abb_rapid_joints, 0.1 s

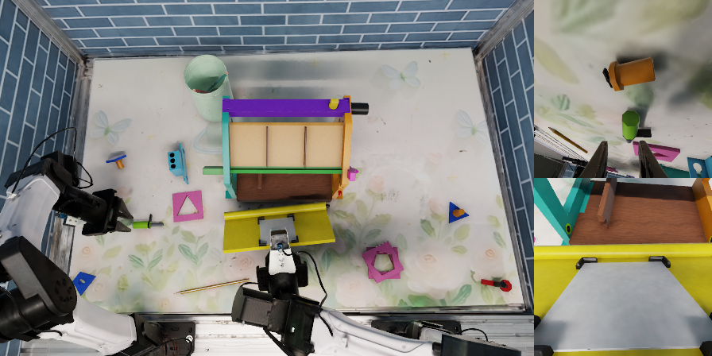R joints 77 99 57 -28 46 62, 200 7 92, 76 6 -65, 9 -100 1, 14. L joints 25 112 74 -71 15 -64, 264 378 49, -18 -38 -91, 98 -2 -19, 28. Camera 154 18 868, 26 2 -97, -1 -100 -2
T_ROB_R: MoveAbsJ [77.2,98.5,57.4,-28.1,46.0,61.9], vmax, fine, tool0;
T_ROB_R: g_MoveTo 13.9;
T_ROB_L: MoveAbsJ [25.1,112.2,74.3,-71.5,15.3,-64.1], vmax, fine, tool0;
T_ROB_L: g_MoveTo 28.2;

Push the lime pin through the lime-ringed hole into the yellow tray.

T_ROB_R: g_MoveTo 0.0;
T_ROB_L: MoveAbsJ [25.2,112.5,74.3,-69.8,16.0,-64.3], vmax, fine, tool0;
T_ROB_L: g_MoveTo 28.1;
